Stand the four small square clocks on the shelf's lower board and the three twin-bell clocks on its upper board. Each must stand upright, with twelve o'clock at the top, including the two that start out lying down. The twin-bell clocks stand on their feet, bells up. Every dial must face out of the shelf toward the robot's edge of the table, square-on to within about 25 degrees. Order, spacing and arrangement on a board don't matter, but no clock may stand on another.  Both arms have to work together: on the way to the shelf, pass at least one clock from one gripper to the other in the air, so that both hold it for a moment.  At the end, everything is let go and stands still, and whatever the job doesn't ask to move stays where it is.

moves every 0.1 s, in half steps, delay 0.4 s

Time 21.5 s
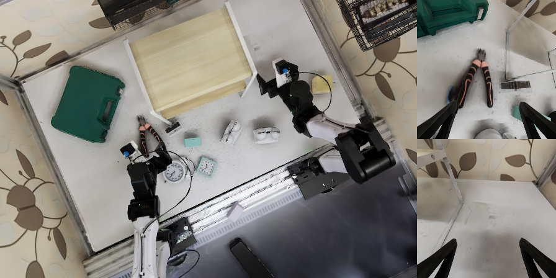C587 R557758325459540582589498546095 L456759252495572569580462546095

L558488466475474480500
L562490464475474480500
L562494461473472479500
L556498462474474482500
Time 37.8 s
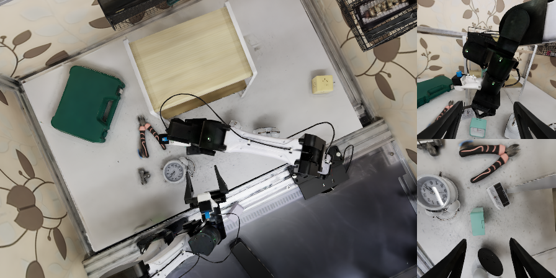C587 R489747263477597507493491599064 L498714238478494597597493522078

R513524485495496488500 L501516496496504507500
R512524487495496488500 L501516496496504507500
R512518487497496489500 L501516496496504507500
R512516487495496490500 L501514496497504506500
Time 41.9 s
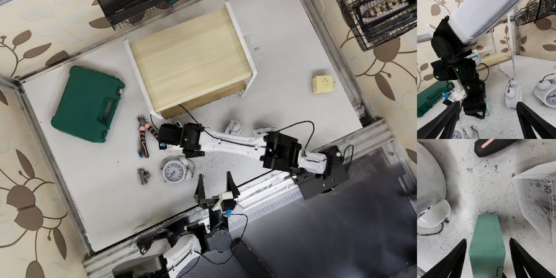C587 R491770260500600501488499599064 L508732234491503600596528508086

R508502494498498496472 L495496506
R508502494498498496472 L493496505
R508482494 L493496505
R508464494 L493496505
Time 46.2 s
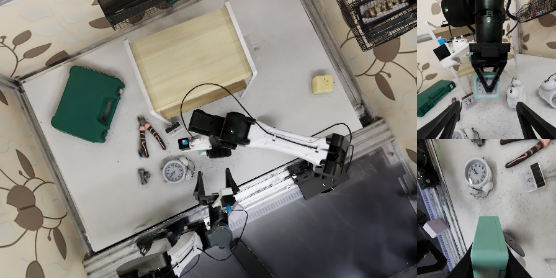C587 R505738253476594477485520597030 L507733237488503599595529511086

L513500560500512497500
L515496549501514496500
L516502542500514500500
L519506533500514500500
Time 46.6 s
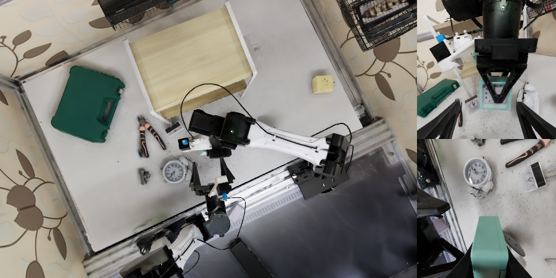C587 R505738253477594477485520597030 L503734247482503598594530517086

L516504527501512499500
L515498516501510499500
L513496509503508497500
L513494504501508499460
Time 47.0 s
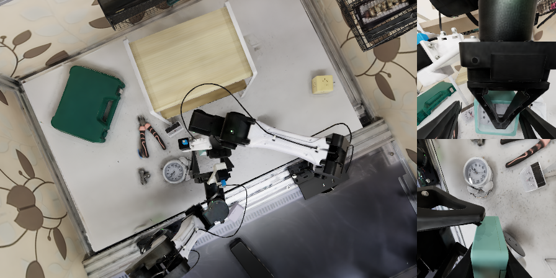C587 R505738253477594477485520597030 L503734254483503599594529515086

L510496501501508499460
L508496500501506499460
L503496500501502499460
L503496500501502499460
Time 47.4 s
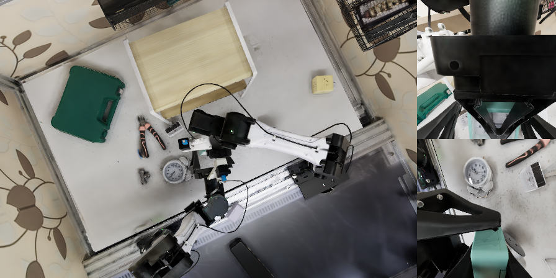C587 R505738253476594476484520597030 L504734256485503599595529513068

L503496500501502499460
L503496500
L503496500
L503496500
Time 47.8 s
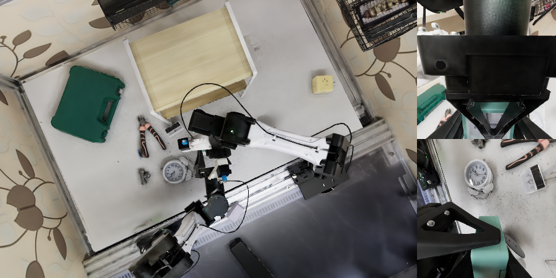C587 R504738253475594476484520597030 L504734256487503599595529512060

L503496500
R503500500501502499521 L503496500
R501500501501502499521 L503496500
R501500501501502499518 L503496500
L503496500
R494500500 L503496500
R493500502
R497480506
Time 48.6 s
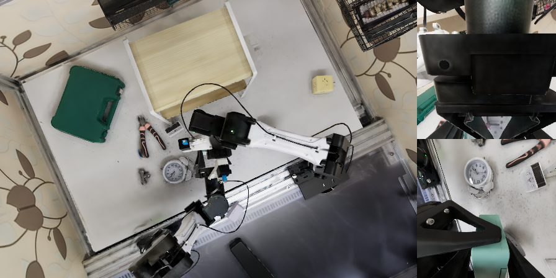C587 R506738253477594476484521597049 L504734256487503599595529512059

R503462511
R504440517
R501424520502502507500
R488432519505506510500
R477448517505510510500
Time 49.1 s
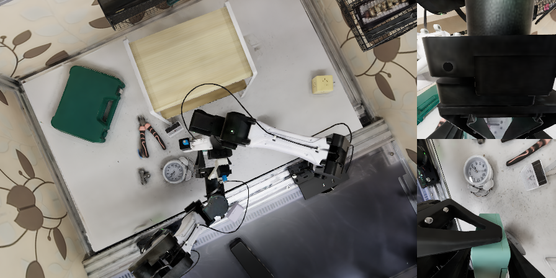C587 R507737253478595476485521597049 L504734256487503599595529511059

R468458517505514510500
R462460522505516512500
R460460526505520512500
R461462529505522512500
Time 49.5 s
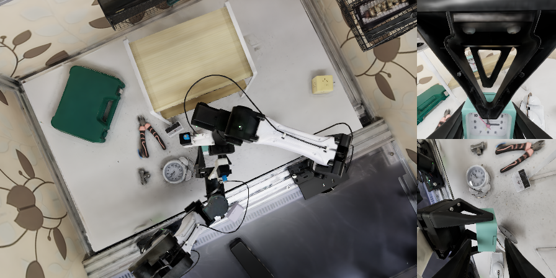C587 R506726256473594479487518597049 L504734256487503599595529511059

R471452538506528514500 L508492512501498496490
R480444544508530515500 L514486526504494493490
R485452540506528514500 L516486527504494493490
R502448542508528515500 L519494541504488493490
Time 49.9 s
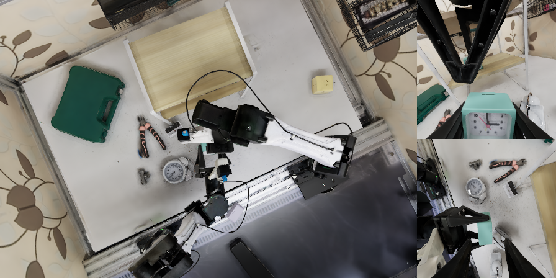C587 R502716259463592484493514599049 L504734256487503599595529511059

R518442546509528516500 L520500553504484493490
R531426552511528521500 L525492565508480488490
R522440538508522518500 L511498545505482491490
R529448537508520518500 L508496545507482490490
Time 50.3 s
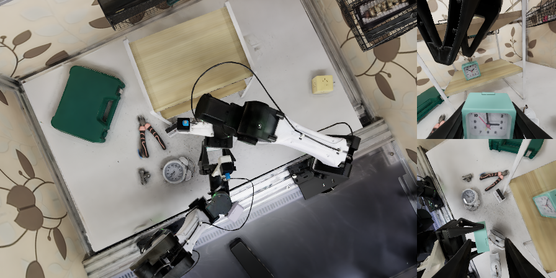C587 R502709264457590493505510599049 L508729260487499599596523513059

R535456539508520515500 L510496552506480487490
R546456547509522516500 L519494568509476484490
R529464539509518514500 L511504550504482490490
R532470539509516514500 L505512542502482491490
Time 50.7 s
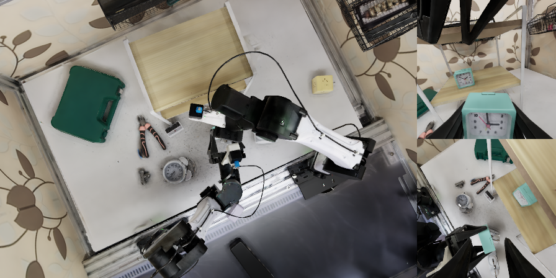C587 R508700270450587502516507598049 L514725269480495598597516520059

R538476542509518514500 L501516538502482491490
R551478548511520515500 L506514551504482490490
R532474542511514515500 L502520537500486494490
R529470539514512518500 L492526527497490497490
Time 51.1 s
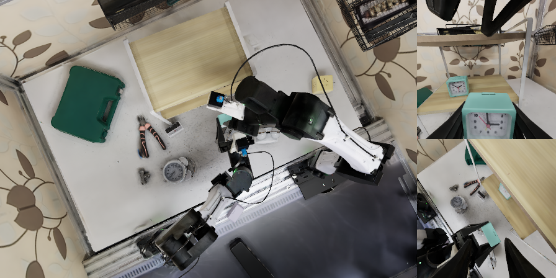C587 R518694275446584510525505597049 L517720278472491596596507529059

R532476542515512516500 L486530522496492502490
R548484548514516515500 L486534528495494503490
R532478539514512515500 L490536523495496503490
R529476537515510516500 L495534517495498503490
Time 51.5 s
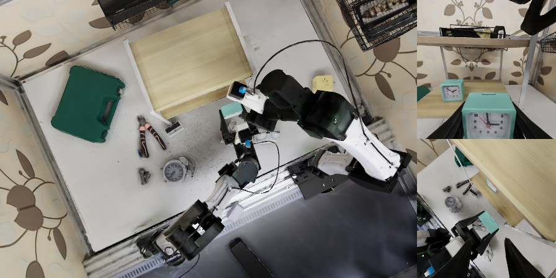C587 R528692280445582517535503594049 L519718284466488593594500534059

R532480539515510516500 L502532510495500503490
R548486546515512516500 L503532508495500503490
R532482539514508515500 L503532508493500505490
R530480535516506515500 L503532508493500505490
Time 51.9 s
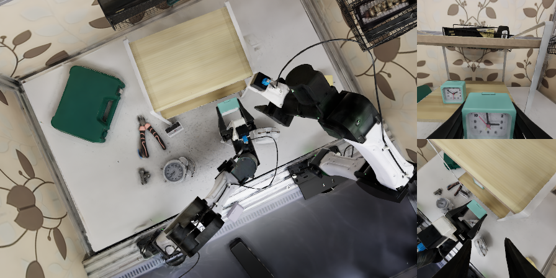C587 R539691284445579526544501590049 L517718286463488592593499537059

R533484538516508515500 L503532508493500505490
R545490543516512515500 L503532508493500505490
R530484538516508515500 L503532508493500505490
R519480533518504513500 L502530507495500503490
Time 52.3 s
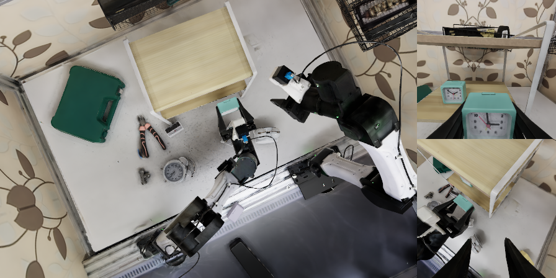C587 R550690289445576535552499585049 L517718286463488592593499537059

R513482533518502513500 L500520506
R515486535516502512500 L499510504
R513484533515502511500 L499504501
R506482529515500511500
